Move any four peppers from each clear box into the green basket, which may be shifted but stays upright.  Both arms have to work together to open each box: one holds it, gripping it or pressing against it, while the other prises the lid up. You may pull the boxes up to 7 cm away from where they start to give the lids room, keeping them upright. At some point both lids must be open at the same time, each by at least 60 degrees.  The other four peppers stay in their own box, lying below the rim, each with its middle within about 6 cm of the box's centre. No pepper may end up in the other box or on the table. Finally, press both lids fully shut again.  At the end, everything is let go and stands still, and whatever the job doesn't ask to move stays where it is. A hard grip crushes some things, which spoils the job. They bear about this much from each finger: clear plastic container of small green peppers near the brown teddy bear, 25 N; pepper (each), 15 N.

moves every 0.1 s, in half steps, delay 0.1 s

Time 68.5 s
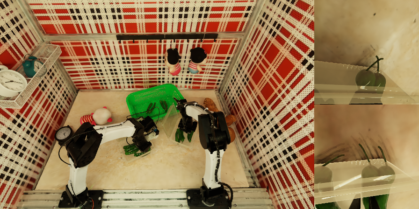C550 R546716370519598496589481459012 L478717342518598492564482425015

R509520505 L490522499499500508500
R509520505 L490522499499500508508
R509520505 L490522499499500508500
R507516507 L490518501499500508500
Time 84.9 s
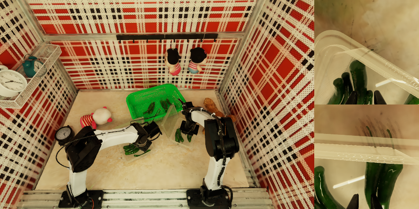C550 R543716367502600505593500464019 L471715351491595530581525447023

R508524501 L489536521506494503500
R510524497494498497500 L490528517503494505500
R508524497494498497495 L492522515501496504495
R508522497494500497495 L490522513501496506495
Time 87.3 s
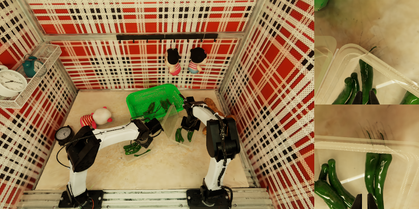C550 R544703369502600505593500464009 L472705352490595531581526447011

R487400474500512498500 L476396458488522496500
R500500500500500500500 L500500500500500500500
R500500500500500500500 L500500500500500500500
L498506500
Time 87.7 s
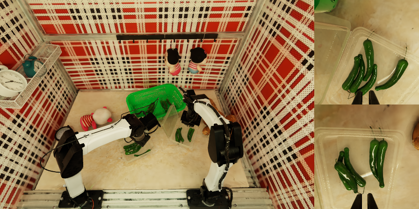C550 R542696368502600506592500462009 L471697350494595529577523441011

R495486505 L496486497
R497484506 L498482498
R497484506 L498482498
R499506504506496487508 L503510506503494494512
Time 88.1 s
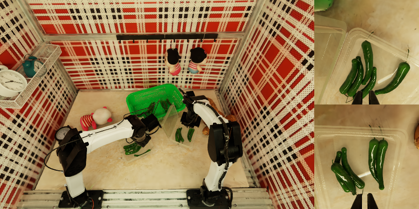C550 R542696368502600506592500462009 L471697349493596529577523441011

R501526504508494475508 L510536516505490493512
R508538503508494469505 L512550518505488493507
R510550499506496475500 L507554519503490492500
R516550504504500482500 L504552517503492494500
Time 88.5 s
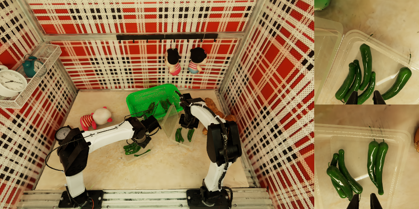C550 R542700367511599508594492466017 L472703351494595530579522443022

R517548506504502486500 L498546514503494496500
R513542508506502489500 L501538510
R509534507505502491500 L503530508
R507528505505502493500 L501524508
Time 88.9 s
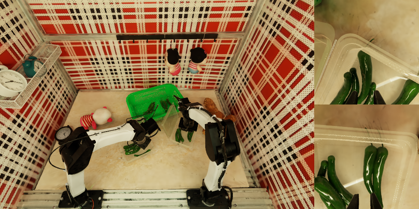C550 R544707368515598509593489466017 L471709352495595530580522444022

R505524505503502494500 L499522506
R506524501 L495522505
R506524501 L494522503
R506526497 L494522503
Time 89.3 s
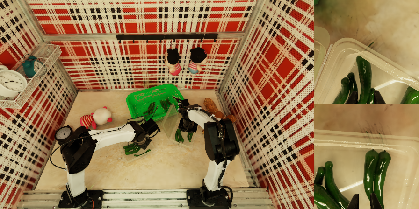C550 R544710368515598511593489465017 L471711352496595531581521445022

R508522497 L496520501
R508516497 L496516501
R506510499 L496512499
R506508497 L496510499
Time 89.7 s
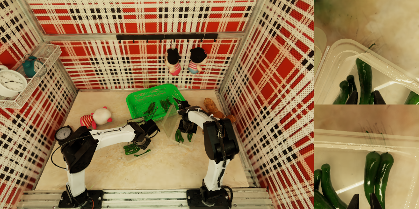C550 R544712368515598511593489465017 L471712353496595531581521445022

R506508497 L496510499
R507508495 L494510499
R505504497 L496508499
R503502496 L496506499
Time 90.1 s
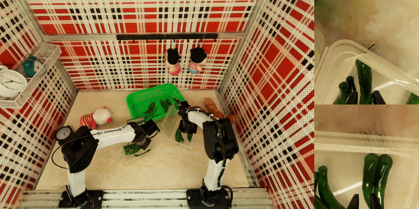C550 R545713368517598510593487465017 L471713353495595531581522445022

hold
hold
hold
hold
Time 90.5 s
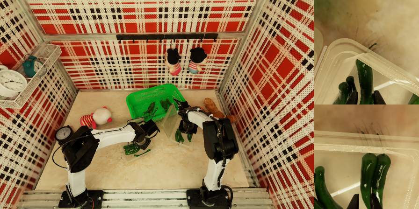C550 R545713368518598510593487465017 L471714353495595531581522445022

R498506498 L500506502
R496512497 L497514504
R496518497 L497520504
R498520500 L497522504
R498516502 L501516504
R497514504 L501512504
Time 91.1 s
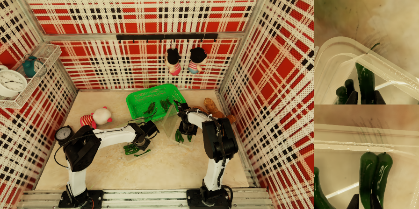C550 R545716367518598509593486465017 L470717353494595530581522446022

R497514506 L501512504
R497514504 L501514504
R500516502 L501514504
R500514502 L501512504
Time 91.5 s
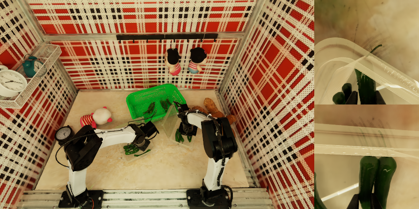C550 R545718367518598510593487464017 L469719353495595530582522446022

R498510502 L502512502
R498508502 L502512502
R498508502 L500512502
R498508502 L500512500
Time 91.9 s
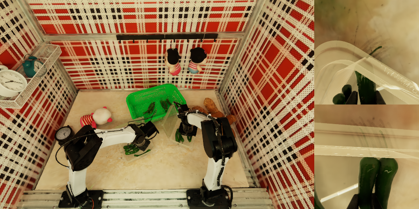C550 R545718367518598510593487464017 L470719354495595531582522446022

R498508502 L500512500
R498508502 L500512500
R498508502 L500512500
R498508502 L500512500
R498506502 L500508500
R498502502 L500506500
R498502502500498502495 L500506500500502500495
R498504502500498502495 L500506500500502500495
R498504502500498500495 L500506498500502502495
L498506498498502502495
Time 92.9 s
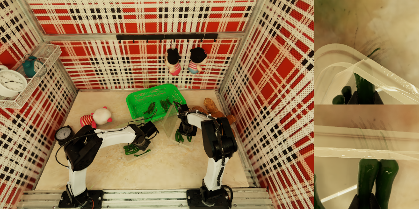C550 R545718367518598511593487464013 L470719354496595531582521446017

L498506498498502502495
L498504498498502502495
L498504498
L498504498
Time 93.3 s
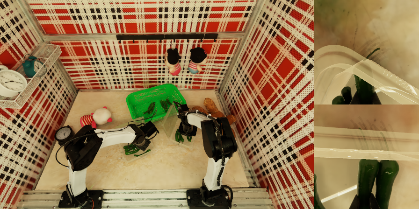C550 R545718368518598511593487464013 L470719354496595531581521446013

L498504498
R500498498 L498500498
R498496498 L500496498
R498484500 L503484496
R496472499 L505472497
R494444501 L511444493
R489418505 L519416493
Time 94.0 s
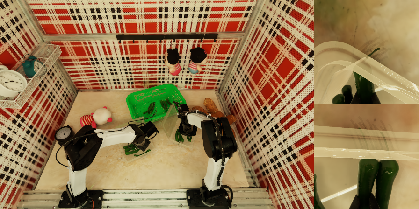C550 R545717367518598510593486465012 L469718353494595529581522445013

R487390506501502506500 L520390487501504496500
R488372500501504510500 L513372478499508494500
R488358488497510520500 L497360461495518493500
R487350478494514529500 L486350454491526491500
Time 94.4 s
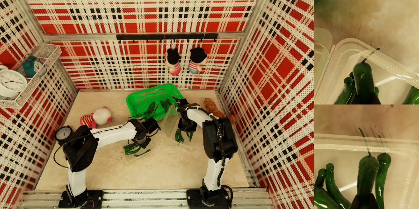C550 R542705370516598509593488465012 L470706352493596527579521443013

R492386473494512525500 L489384462493522491500
R498426471494510517500 L496422473497516494500
R498458469494506511500 L500456484499510496500
R495466481499504508500 L503468490501506496500
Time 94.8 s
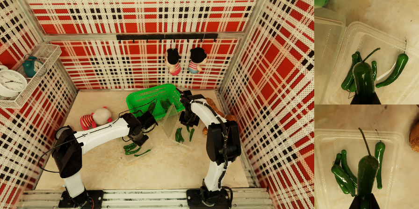C550 R542695368508600505592494462012 L468696348496597523574518435013

R497466492503504506500 L509466495503504492500
R499464496505504507500 L510466499505502491500
R498466498505504505500 L512466502505500491500
R500470502508504503500 L510470503505500493500
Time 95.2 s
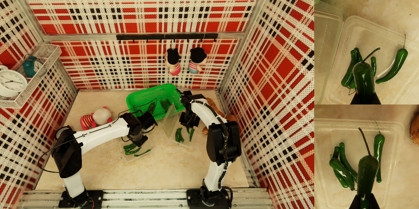C550 R541692366506600504592496461012 L468694347497597522573517434013

R500484502 L506478503505500495500
L502492500
R500504500
R502504502 L500506498
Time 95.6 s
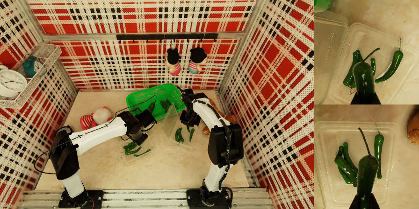C550 R541690366505600506592498460012 L469691348500597525574517434013

R502504502 L500506498
R500504502 L498506498
R500504502 L498506498
R500504502 L498506498
R500504500 L498506498
L496506497
R500504500 L496506499
R500504500 L496504499
R500504498
R500504498
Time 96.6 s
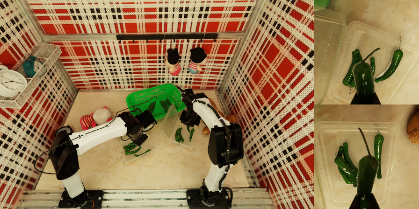C550 R541690367505600507592498460012 L469691347500597524573517434013

R500504498
R500504498
hold
R500484518512488498500 L503452525510498487500
R499464538527478496500 L505404549520498472500
R498444556541468496500 L510358570530496460500
R501426569551462493500 L517324583537496451500
R500412573557458494500 L522324586539500449500
R500412575560458492500 L525340584537502451500
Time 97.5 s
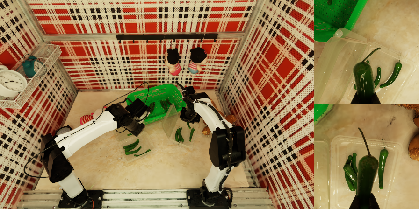C550 R541683374504597525597503474012 L469670359516590540579512440013

R496420574560458492500 L526382603532500456500
R494422576560458490500 L528408621532498458500
R482416586556458492500 L533456644529496464500
R466404596553458493500 L538500661526494469500
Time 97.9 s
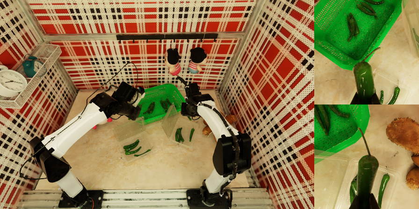C550 R540676383500588547600503494012 L470655375530579553584505445013

R438394613547460498500 L540546661517494478500
R414390627542462500500 L541564657514494484500
R395402633534464501500 L537574640510496489500
R380416623528464502500 L533582626505496493500
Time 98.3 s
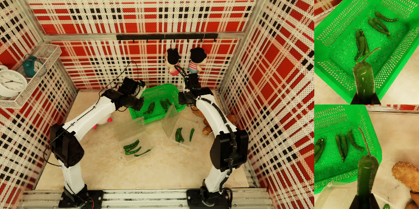C550 R531661402493578563599501510012 L473671396529578556587502451013

R386440609520466501500 L530594615503496494500
R393464598512468500500 L527604609501496496500
R420532570497476495500 L530614601501498496500
R439592544483482494500 L533618595
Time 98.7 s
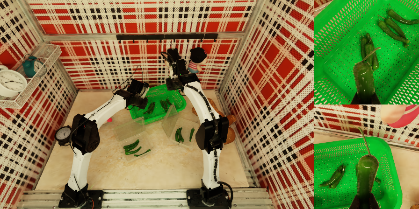C550 R515654421483571568597500524012 L476691411525581553589502454013

R466646513469490490500 L537606586505500493500
R479660507469494490500 L536594576507502493500
R482656512475496492500 L532556561509502491500
R481656518480498495500 L524526548511502491500
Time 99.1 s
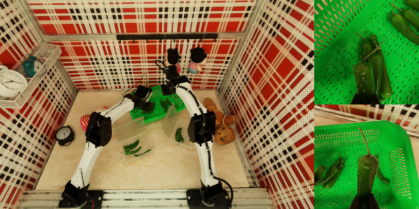C550 R513680422487584552597499526012 L479711419524583551589502454013

R474654539492496499500 L517500535511502491524
R468652554498496502500 L514488530512502489524
R468620556505496505500 L501452508509502491514
R470584554509496505500 L490418486507502493500
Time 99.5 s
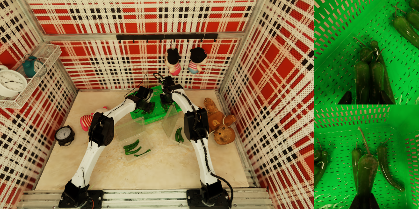C550 R512708425490590543597498526012 L480711421525581552589502454036

R474526543515496506506 L472378458505504495500
R474484539519496509506 L463332444507506493500
R479460523515496508523 L444328424505516497495
R483448508511496506519 L428356407496524501495
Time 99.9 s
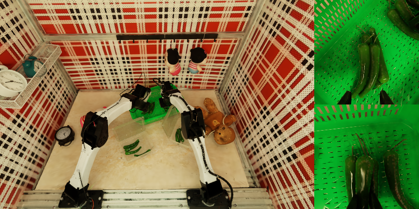C550 R511714428490589545597498526027 L475695411526582551588502453035

R489406488509496505510 L411414385485530508495
R494364473509496505500 L404456374478534513495
R492320458511496506500 L411486371476536515495
R486294454513496506500 L422490378478536513495
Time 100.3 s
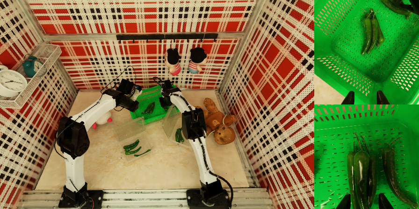C550 R512704425490589544597498526036 L458683393525588540582502442027

R468336443509512505495 L441492401485532508495
R454386435503526505495 L454492421489528505495
R443448417495542503495 L476492454494520499495
R438480411492554503495 L493490479498514498495
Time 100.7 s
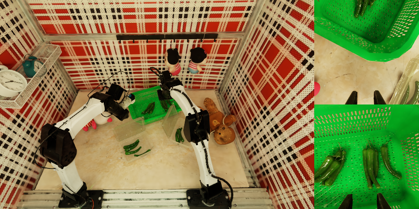C550 R505685416492588547598499519031 L449683379524593529574502433021

R450490408494562503495 L503490494501510494495
R462486410497568504495 L506490499501506494495
R485480419499572504495 L506488499501504494495
R500472427503574505495 L504488501503504494500
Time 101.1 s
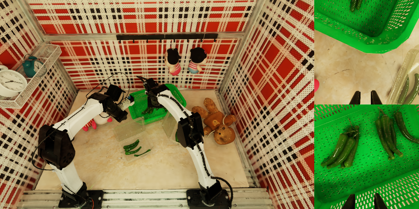C550 R494689401505592540600498493024 L449684378525593527572501431014

R517470436504574503495 L504488503503504494500
R525472439504574503495 L504488503
R530474442502568502495 L504490503
R530474446504562503495 L504494503
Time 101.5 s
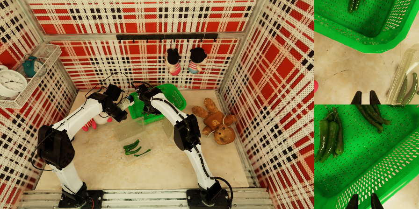C550 R495690391518593533592496460017 L449683377527592527571500430013

R528472455504552503495 L501496504
R526472461504544501495 L501496504
R520470472506530501500 L501498504
R513470482506518499500 L501498504
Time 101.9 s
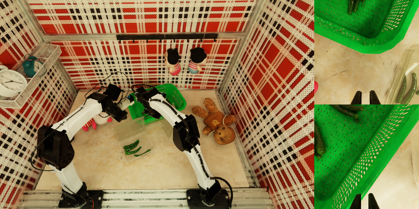C550 R497691386524593527580496441011 L449682378528592527571500430013

R507468491508508499500
R507468493508504499500
R507468495508502499500
R505468495508502499500
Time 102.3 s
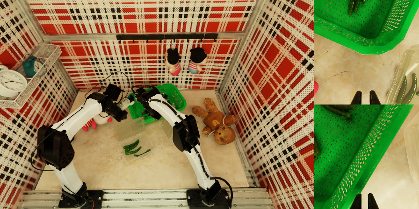C550 R498691385525593526578496438011 L449682378528592528571500430013

R504470499506500499500
R502482498
R502494500
hold
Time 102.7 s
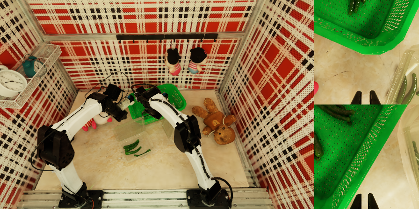C550 R499687385526592529578497438011 L449682378528592528571500430013

hold
R497498504
hold
hold
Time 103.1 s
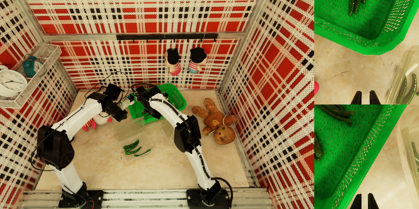C550 R498686385526592529578498438011 L449682378528592528571500430013

R500506500
R500506500
R500506500
R500506500
R500506500
R500506500
R500506500
R500506500
R500506500
R500506500
R500506500
R526494487 L512498475
R552482477 L523494451
R571464467 L532490430
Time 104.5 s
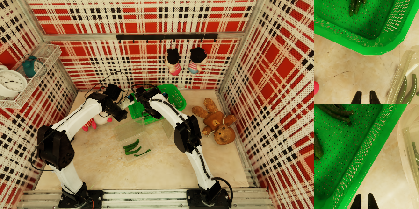C550 R501689382528592526578494438011 L450682377527592528571500430013

R553448485507500505500 L525490439
R554446489509500509500 L522492442498496502500
R559460482505498509500 L521502436495494503500
R573474470499498508500 L525508423493494505500
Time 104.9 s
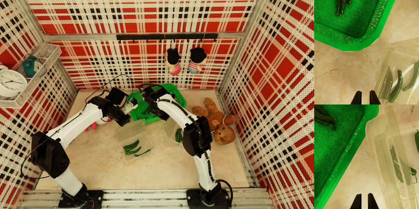C550 R511683378528592527578495437011 L455679368528592529571501429013

R579476469497498510500 L530514413489496509500
R575478472496498514500 L528516415486494512500
R573486470494496515500 L521524418484492516500
R543490480496496514500 L507524438486492514500
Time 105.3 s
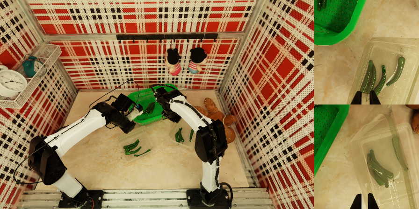C550 R525681372526594523577494436011 L463679356526593525569501428013

R541504479492494517500 L502534442483492518500
R543516478487494520500 L502546440479492523500
R548524472483494524500 L505552436476494527500
R554532475483496524500 L511570435474496527500
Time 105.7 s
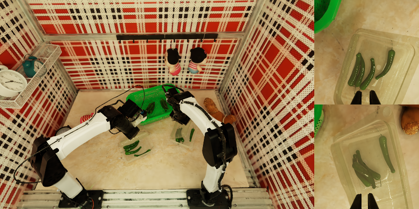C550 R535685368521597515576494436011 L467683347519596519570500428013

R543538478484494526500 L508576441476494527500
R536544477484492526500 L505572448479492523500
R522546485489492523500 L498572455483494520500
R511540493495492520500 L491568464488494516500
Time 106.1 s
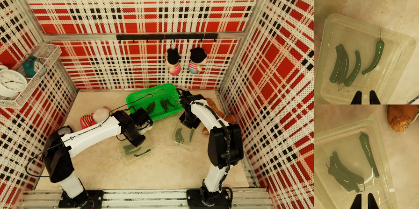C550 R545693364512599504576493435011 L471691340511599510570499428013

R500534498500492516500 L488562472490496515500
R498528500502494512500 L491554481492496511500
R499522504505496511500 L492550485495498509500
R497518504503498508500 L490546484495498509500
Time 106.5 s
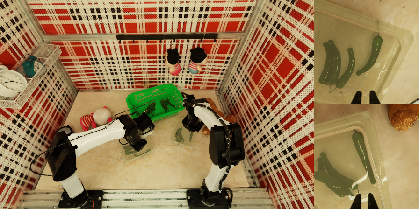C550 R546699362509600502578495437011 L470697338508599508571499429013

R497514506505498509500 L490544484495498509500
R497512506505498507500 L490542484495498509500
R497516504503498506500 L488544484495498509500
R500520502501500506500 L488546484495500509500
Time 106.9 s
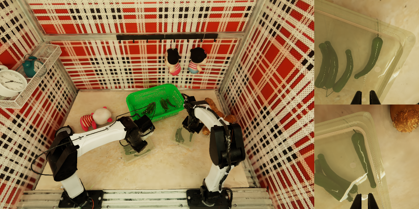C550 R546700362508600504578496438011 L471699338509599508571499430013

R500522502 L488544484495500509500
R500522502 L486538484494500511500
R500522502 L486530484495500509500
R500522502 L486526486495500509500
